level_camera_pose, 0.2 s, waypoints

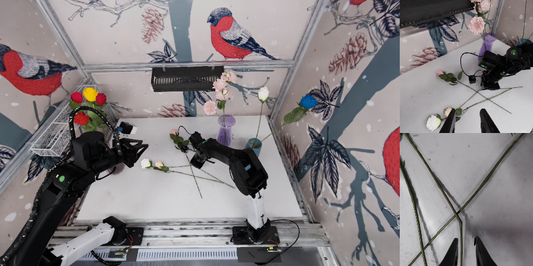R -40 830 468, -27 95 17, 49 -2 87, 23. L -230 503 366, 54 43 73, 80 1 -60, 30. Camera 871, -2 77 64, 100 2 0
R490708367473595517549498587023 L443626342554543573580501440030

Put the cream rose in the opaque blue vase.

R490713365475596514549500587024
